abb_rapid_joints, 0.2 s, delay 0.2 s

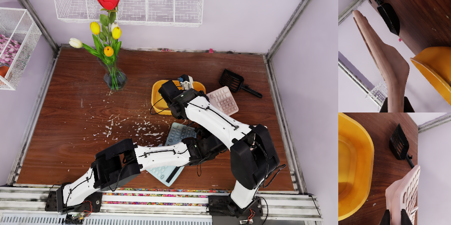R joints 38 107 82 -56 56 13, 377 -182 152, 57 -59 -57, 6 -66 75, 14. L joints -71 135 100 8 -55 108, 325 -212 130, 94 -22 -28, -6 67 -74, 14. Camera -19 -35 840, 44 -1 -90, 2 -100 2
T_ROB_R: MoveAbsJ [37.6,107.1,82.3,-56.0,55.7,13.0], vmax, fine, tool0;
T_ROB_R: g_MoveTo 13.7;
T_ROB_L: MoveAbsJ [-71.0,134.5,99.7,8.2,-55.3,107.7], vmax, fine, tool0;
T_ROB_L: g_MoveTo 13.9;

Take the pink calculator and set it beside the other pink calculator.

T_ROB_R: MoveAbsJ [37.6,107.1,82.3,-56.0,55.6,13.0], vmax, fine, tool0;
T_ROB_R: g_MoveTo 0.0;
T_ROB_L: MoveAbsJ [-71.0,134.5,99.9,8.0,-55.3,107.7], vmax, fine, tool0;
T_ROB_L: g_MoveTo 45.7;
